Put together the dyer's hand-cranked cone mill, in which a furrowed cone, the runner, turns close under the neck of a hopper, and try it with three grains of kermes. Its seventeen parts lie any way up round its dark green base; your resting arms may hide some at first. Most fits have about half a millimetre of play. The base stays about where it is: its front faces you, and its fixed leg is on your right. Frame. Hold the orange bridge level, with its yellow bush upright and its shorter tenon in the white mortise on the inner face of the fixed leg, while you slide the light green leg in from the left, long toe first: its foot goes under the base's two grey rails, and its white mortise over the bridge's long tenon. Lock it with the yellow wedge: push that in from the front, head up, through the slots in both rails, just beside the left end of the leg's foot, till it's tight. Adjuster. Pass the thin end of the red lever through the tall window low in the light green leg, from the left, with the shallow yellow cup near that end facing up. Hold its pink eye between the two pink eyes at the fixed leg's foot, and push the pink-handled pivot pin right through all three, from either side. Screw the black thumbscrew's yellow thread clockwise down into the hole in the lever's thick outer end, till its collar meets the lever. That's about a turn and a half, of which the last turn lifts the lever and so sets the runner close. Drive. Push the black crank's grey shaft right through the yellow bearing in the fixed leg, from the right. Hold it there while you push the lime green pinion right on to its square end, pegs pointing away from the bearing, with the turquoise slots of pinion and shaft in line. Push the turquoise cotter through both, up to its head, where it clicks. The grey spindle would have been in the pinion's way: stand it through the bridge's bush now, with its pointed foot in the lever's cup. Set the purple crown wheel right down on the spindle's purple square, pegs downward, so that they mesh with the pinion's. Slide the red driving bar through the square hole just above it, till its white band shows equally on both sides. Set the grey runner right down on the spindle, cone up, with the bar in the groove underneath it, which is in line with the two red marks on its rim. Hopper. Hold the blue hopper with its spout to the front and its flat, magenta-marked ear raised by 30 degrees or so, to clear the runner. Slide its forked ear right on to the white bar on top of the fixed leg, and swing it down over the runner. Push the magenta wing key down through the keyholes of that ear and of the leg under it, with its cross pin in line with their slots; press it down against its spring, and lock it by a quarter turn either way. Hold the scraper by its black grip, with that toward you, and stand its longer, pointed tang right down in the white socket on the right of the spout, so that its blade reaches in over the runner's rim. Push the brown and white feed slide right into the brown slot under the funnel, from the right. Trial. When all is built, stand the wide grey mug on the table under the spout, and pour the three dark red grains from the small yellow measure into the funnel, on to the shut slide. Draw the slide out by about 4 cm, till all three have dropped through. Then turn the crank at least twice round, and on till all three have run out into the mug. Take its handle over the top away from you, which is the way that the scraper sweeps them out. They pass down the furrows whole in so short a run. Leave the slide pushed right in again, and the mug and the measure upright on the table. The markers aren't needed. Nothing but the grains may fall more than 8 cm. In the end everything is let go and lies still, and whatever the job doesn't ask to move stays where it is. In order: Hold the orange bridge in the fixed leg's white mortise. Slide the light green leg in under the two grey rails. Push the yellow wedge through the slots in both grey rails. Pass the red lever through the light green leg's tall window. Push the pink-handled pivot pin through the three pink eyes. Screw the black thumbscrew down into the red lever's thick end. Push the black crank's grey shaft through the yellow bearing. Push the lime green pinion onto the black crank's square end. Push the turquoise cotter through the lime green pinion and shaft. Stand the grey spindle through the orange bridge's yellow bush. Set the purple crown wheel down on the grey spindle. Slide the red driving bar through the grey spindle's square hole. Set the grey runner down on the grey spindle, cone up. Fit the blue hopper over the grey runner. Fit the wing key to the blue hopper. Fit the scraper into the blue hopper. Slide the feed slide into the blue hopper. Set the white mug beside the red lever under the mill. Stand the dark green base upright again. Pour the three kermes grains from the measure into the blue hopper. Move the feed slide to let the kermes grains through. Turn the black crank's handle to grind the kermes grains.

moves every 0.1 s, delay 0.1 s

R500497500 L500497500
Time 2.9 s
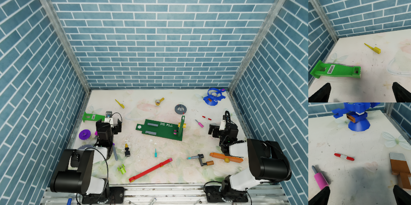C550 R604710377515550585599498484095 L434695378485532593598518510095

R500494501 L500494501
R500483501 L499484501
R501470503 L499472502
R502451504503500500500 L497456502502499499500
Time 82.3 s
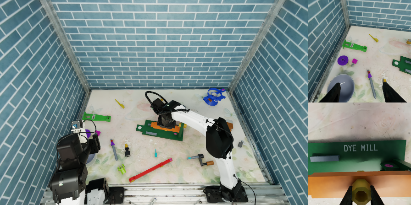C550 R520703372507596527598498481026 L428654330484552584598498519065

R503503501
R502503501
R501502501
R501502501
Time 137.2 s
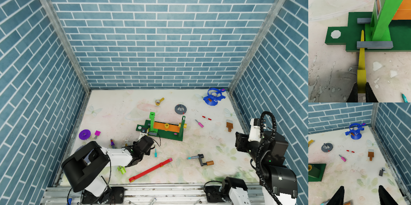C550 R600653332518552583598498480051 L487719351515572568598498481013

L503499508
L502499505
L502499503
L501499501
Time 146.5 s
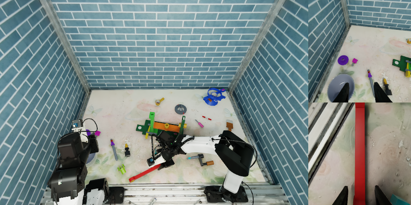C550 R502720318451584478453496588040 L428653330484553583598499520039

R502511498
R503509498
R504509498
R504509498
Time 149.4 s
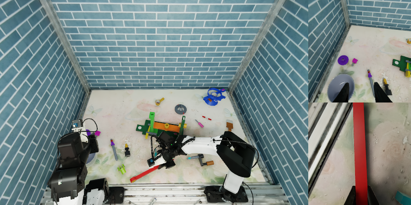C550 R503718317453586478457499590017 L428653330484553583598499520039

R469457512492528515490
R464459512487535519490
R460458513484539523490
R460456512479539526490
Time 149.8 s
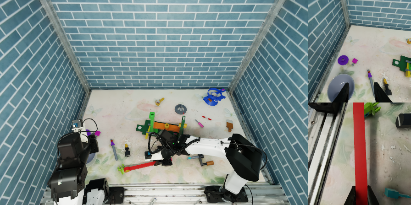C550 R498711319442580485481504598017 L428653330484553583598499520039

R458451513477539529490
R456447517475537532490 L503503504497502497509
R455443520474535534490 L506505508494503495509
R450444531474532537490 L513508517486505490505
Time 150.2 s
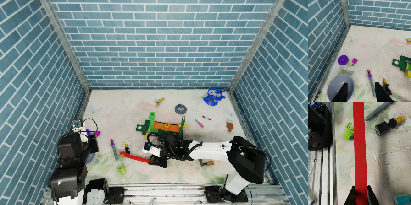C550 R491707320427569494517526595017 L428654331484554583598498519045

R447448540475531540490 L520510524481507485500
R447458546476527541490 L529514531474509479500
R451464547476525542490 L535519532470509476500
R459460546480521542490 L541524531466508474500
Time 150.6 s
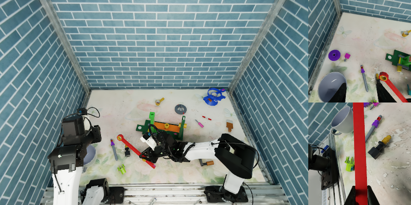C550 R479705328413550504535557575017 L433655340497571571598489515047

R465451544484519543490 L544529528463506473500
R472443536491514539490 L546532523462504474500
R478439528497510535490 L546535520460502475500
R484440521503507528490 L544531511463501479500
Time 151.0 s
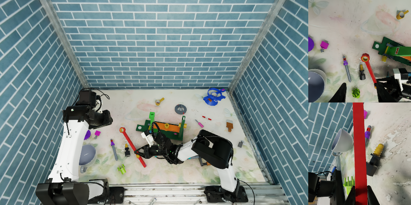C550 R472710336406533511534579551017 L444665355519590539595473517047

R488445518506505523490 L541529506465499481500
R491452516508504518490 L532521496472499486500
R492457514508503516490 L523512490479499489500
R493460514508503515490 L515503485486499493500
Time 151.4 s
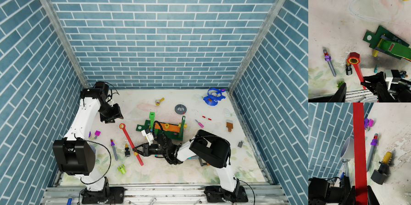C550 R470705337404524513528583548017 L454674363533594513590465526047

R494463513508502514490 L510500484490499495500
R496470510507502511490 L508500485491500496500
R498478505506501508490 L507501486492500496500
R498486501504500505490 L507501487492501497500
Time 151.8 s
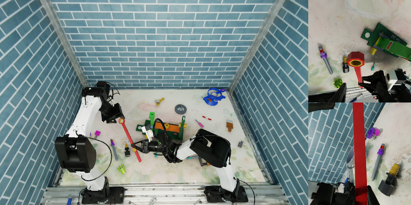C550 R469699340403516516522583551017 L455674363535593510589464528047

R499490499503500504490 L506502487492501497500
R499494499 L505502489493501497500
R499497499 L503502491495500498500
L502500495
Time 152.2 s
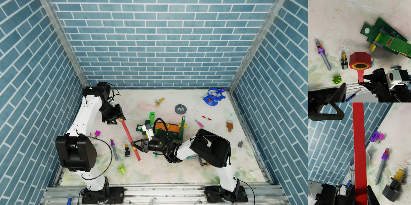C550 R469695341402511517518583553017 L457674361537593505588463529047

R500502499 L501500497
R500502499
R500502499
R500502499
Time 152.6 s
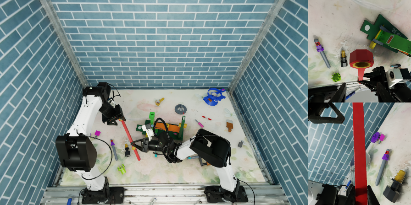C550 R469695341402510517518583553017 L457674360538592503588463530047

R500502499
R501502500
R500502500
R500502500
R500502499
R500502500
R501502500
hold
R500502499
R500502499
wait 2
R501502500 L500502500
L500503500
L502508500501500501500
L504511500502500502500
L505514501503500502500
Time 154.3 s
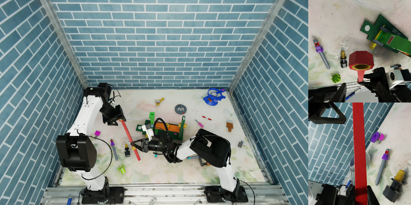C550 R469695341402511517518583553017 L458676359538592503588463530047

L504512502504499503500
L502510504505499502500
L501508505504499502500
L499505505503499502500
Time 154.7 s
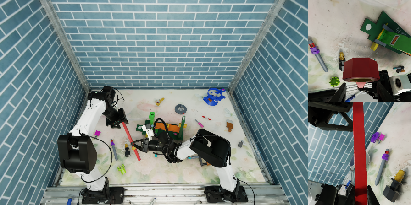C550 R469695341402511517518583553017 L460681359537593503588464530047

L499502504503499502500
L498501502
L498500501
L497499500
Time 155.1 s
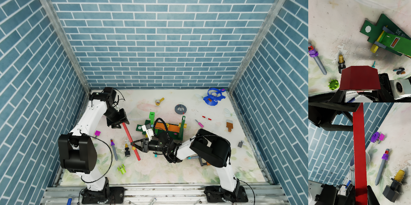C550 R469695341402511517518583553017 L461682360537593504588464530047

L497498500
L497498500
L498498500
L498498500
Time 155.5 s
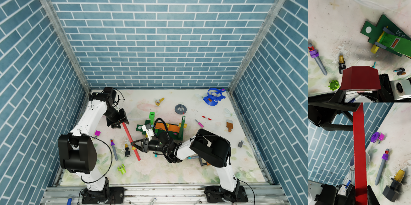C550 R469695341402511517518583553017 L460682360536593505588464530047

L499499500
hold
hold
L500500500500500500460
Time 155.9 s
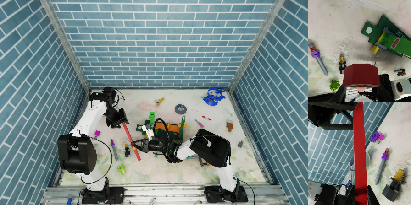C550 R469696341402511517519583553017 L460682360535593506589465530047

L500500500500500500460
L500500500500500500472
L500500500500500499489
L500500500500500499489
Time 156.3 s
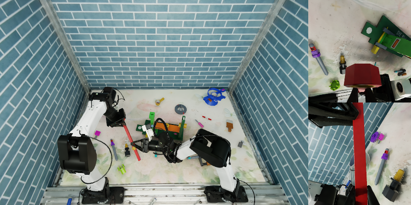C550 R469696341402511517519583553017 L460682360535593506589465530012

L500500500500500499489
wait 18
R500501500
R500502500500500499490
R500502500500500499527
R500502500500500499527
R500502500500500499523
R500502500
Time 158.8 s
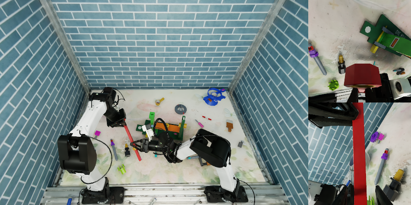C550 R469696341402511517519583553043 L461682360537593505588463530012

R501502500 L498500500
R500502500 L498500500
L498500500
L497500500
L497500501
R505501500 L498500500
R509501499 L498500500
R515501498
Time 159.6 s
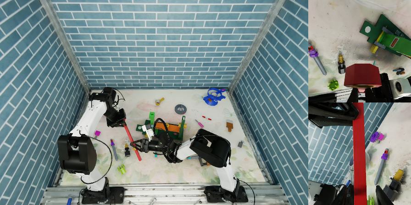C550 R469696341402511517519582553043 L461682360537593505588463530012

R518498497
R518492498
R514489498
R512488497502498503500
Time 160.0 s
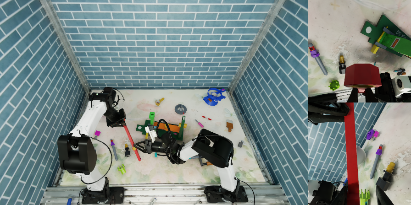C550 R474698340403515518522583552043 L460682360536593505589464530012

R509489497502498503500
R509490497501498503500
R509489497502499503500
R511489497502499503500
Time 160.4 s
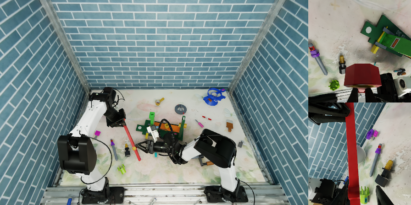C550 R476698340403515518522583551043 L460682360536593506589464530012

R508489497502499503500
R505489499502499503500
R503490499502498503500
R503491499502498503500
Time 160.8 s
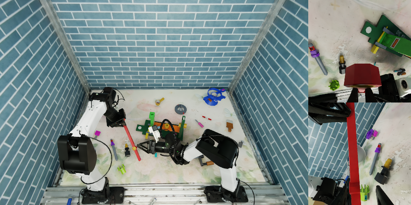C550 R478698339403515518522583552043 L460682360536593506589464530012

R503490499502499503500
R502490499502499503500
R502491498501499503500
R501494499
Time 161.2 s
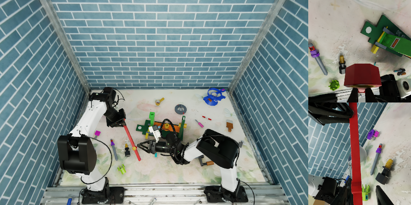C550 R478696339402514517521583552043 L460682360536593506589464530012

R501498499
hold
hold
hold
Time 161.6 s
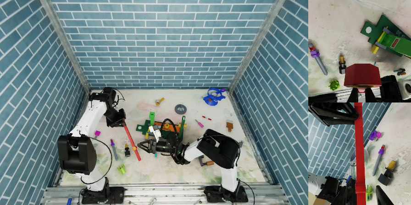C550 R479695339402512517519582554043 L460682360536593506589464530012

hold
R506501501
R512501502499501498500
R528492505500503497500 L497500504498497500490
R540482507501505497500 L494500508497494499490
R555474507503508495500 L489505518491486498490
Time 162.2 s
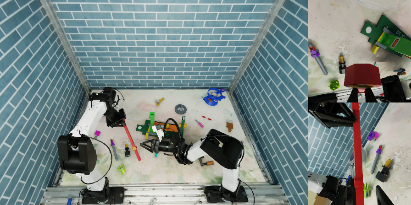C550 R484693340403512519521582553043 L460682360536593506588464530012

R564472506505510493500 L484512528486478496490
R571481501505513490500 L478525536479470494490
R574492497504514487500 L475532537476465493490
R571504497502516484500 L472536536474461492490
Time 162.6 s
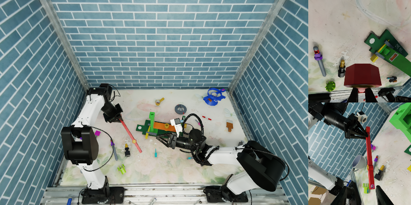C550 R507677342406508533527577557043 L454685370537593503580467550012

R569511500501518483500 L470538534473459491490
R566509509500521480500 L470541530472459490490
R565508516499523478500 L470545526472459490490
R566505516496525475500 L480548517473463490490
